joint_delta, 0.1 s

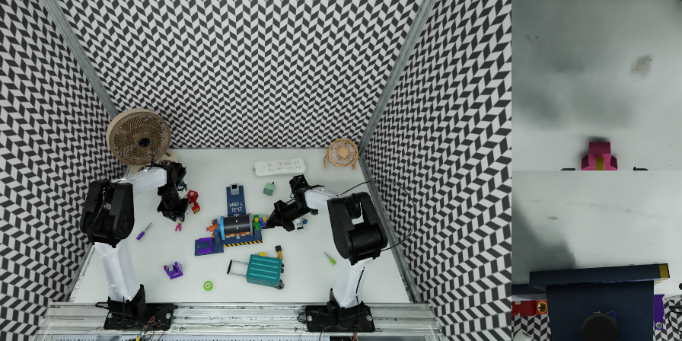R joints 14 107 61 -34 -48 103, 296 -97 58, -10 74 -67, -99 -10 3, 0. L joints -8 116 79 -62 0 -5, 328 256 36, -16 1 -99, -6 -100 0, 28. Camera -114 -60 871, 64 1 -77, 1 -100 -1

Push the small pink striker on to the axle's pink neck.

R500499499504491495500 L501504476524504507501
